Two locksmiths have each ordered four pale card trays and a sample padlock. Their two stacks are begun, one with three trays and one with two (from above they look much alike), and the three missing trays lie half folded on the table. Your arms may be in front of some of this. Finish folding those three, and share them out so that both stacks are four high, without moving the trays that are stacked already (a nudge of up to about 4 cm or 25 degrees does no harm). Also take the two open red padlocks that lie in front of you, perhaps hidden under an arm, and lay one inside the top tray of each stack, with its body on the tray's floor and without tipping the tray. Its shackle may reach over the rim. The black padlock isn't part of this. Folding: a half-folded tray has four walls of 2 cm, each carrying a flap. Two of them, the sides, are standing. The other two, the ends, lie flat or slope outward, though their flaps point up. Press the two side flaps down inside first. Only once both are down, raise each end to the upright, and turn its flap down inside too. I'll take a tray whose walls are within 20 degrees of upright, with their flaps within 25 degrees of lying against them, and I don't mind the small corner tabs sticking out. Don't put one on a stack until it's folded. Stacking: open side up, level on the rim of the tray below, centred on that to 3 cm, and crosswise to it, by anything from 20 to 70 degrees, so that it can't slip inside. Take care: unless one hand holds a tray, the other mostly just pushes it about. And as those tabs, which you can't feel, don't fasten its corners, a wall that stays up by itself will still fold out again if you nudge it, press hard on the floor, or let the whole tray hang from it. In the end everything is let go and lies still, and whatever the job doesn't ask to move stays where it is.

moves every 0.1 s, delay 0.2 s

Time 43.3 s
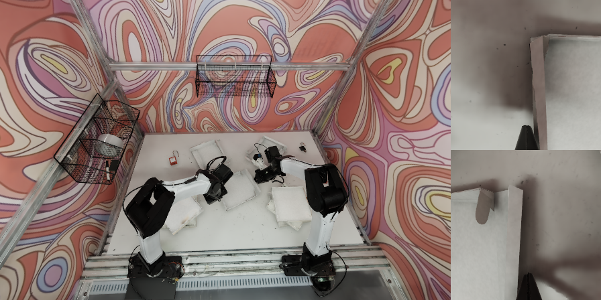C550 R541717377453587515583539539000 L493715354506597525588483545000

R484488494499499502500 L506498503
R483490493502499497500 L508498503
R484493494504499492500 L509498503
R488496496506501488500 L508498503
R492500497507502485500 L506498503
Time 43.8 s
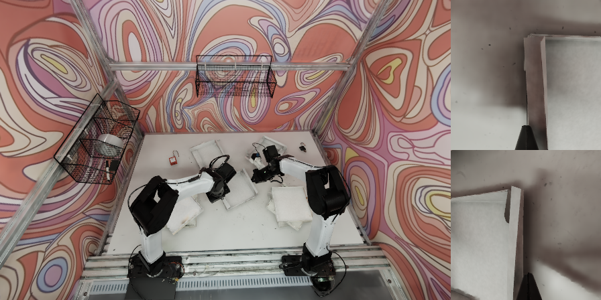C550 R536713375451586514582540540000 L496715355506597525588483545000

R496504499507503485500 L503499501
R499507500507503485500 L501499500
R502508501505503487500
R503507503505503490500 L500500499
R503504504504503493500
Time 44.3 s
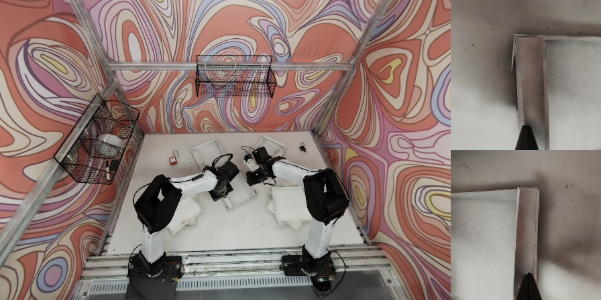C550 R532713372464591520586524545000 L499714357506596526588483545000

R502503504503502496500
R501502504502502498500 L499500499
R500502503 L498500499
R499502503
R499502502
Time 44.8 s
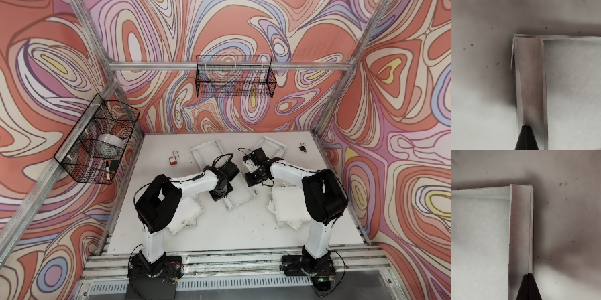C550 R533714373471593523588517544000 L499714357506597525588483545000

R498501502
R499501502
hold
hold
hold
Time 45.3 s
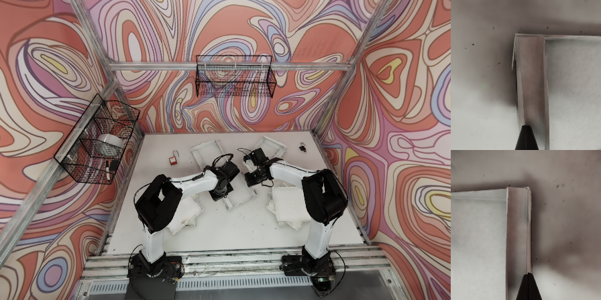C550 R533714373472593525589516543000 L499714357505597525588483545000

hold
R500502499
hold
R500502499
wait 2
R500502500500500500522 L500499500500500500522
R500502500500500500522 L500499500500500500522
R500502500499500500515 L500499500500500500513
L502499501
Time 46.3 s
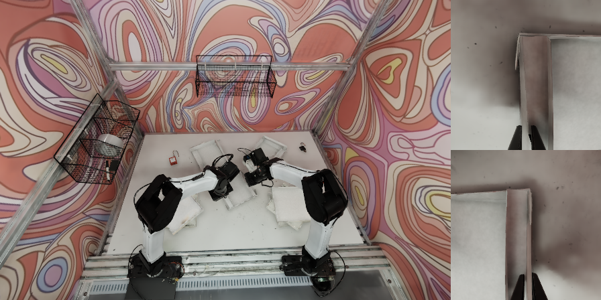C550 R533714373472593525589516543014 L499714356505597524588485545016

R500502501 L501500501
R500504501 L500501501
R500506501 L500503501
R500507502 L500506501
R501509502 L499508500
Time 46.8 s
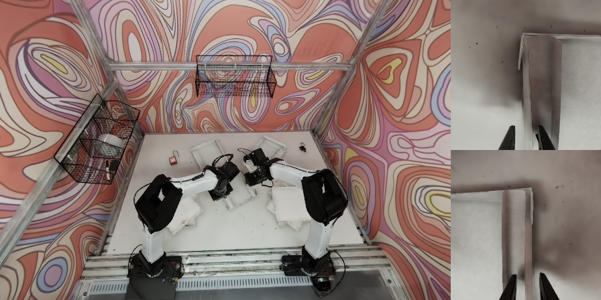C550 R533714373472593525589516543022 L499714356505597524588485545022

R501511501 L498511499
R502512501 L497513497
R503512500 L496515495
R503511500 L495514495
R502511500 L495512495
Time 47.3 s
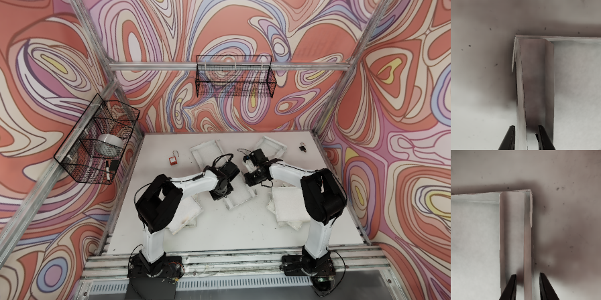C550 R533715374471592526589516543022 L500715357506596526588483545022

R502509499 L495511495
R502508500 L495510495
R502507499 L495510495
R502507499 L495510495
R502506499 L495508495
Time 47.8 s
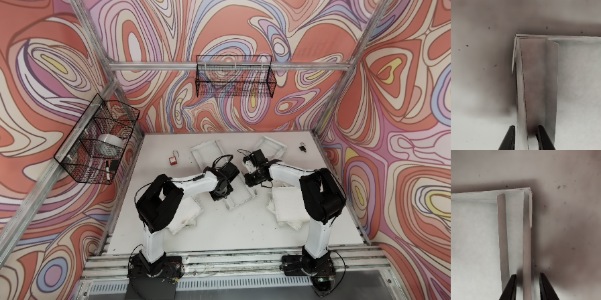C550 R533717374471592525589516543022 L500716357506596526587482545022

R502504499 L495506495
R502503500 L497504497
L498501499
hold
hold
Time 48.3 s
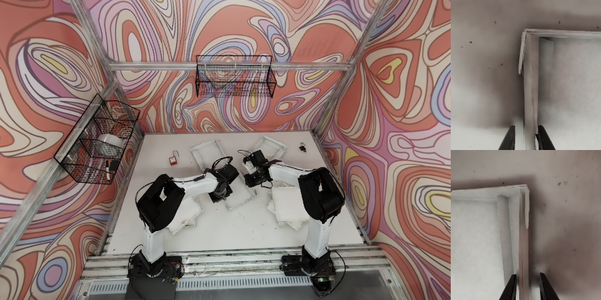C550 R533718374471593524589516543022 L498718356505597525588484545022

hold
L500498501
L501498501
L501498501
L501498500
L501498500
L501498501
R500499500500499500494 L501498501500500499494
R500499500500499500494 L501498501500500499494
R500499500500499500489 L501498501500500499489
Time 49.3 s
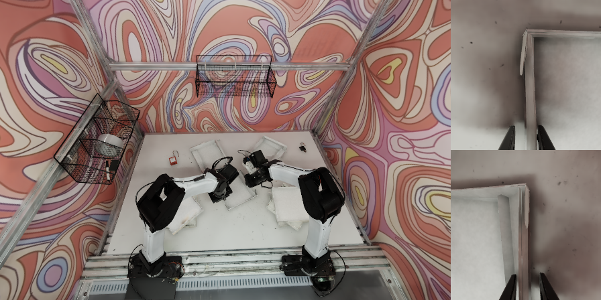C550 R533718374471593524589516544020 L498719356505597525588484545020

R500499500500500499491 L502498500500500499491
R501500500501500499493 L501498500500500499493
R501500500501501499495 L501498501501500499495
L502498502
L502498502
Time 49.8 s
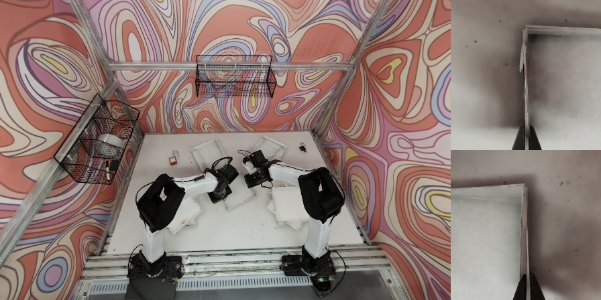C550 R533718374471593524588517544004 L498719355504597524588485545004

L502498502
R501499501500501499504 L502498501501500499504
L502498502
L502498501
L502498501
L502498501
L501498501
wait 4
R500497500 L501497500
R500495500 L500495500
R499489500 L499489500
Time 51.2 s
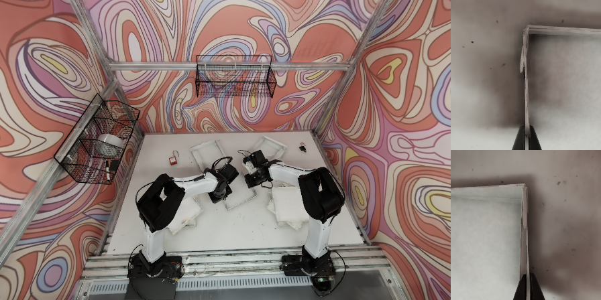C550 R533718374472593524588515544004 L498719356505597524588484545004

R497483500 L498483500
R494473498 L493475499
R492464497501501502500 L490469497500501502500
R483457492502503502500 L480466494499503502500
R477452487502504503500 L473466491499505503500
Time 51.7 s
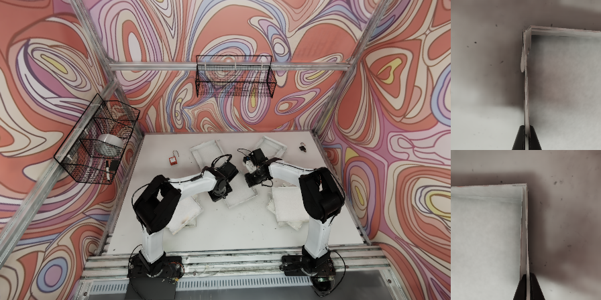C550 R534715374474594522589515543004 L498712356507596525587482545004

R467456481502507502500 L461471487498507503500
R462461476501508503500 L454477483497509503500
R454470470501510503500 L445489479496511504500
R450476467500511503500 L440497477496512504500
R448481466501512502500 L437504477496513504500
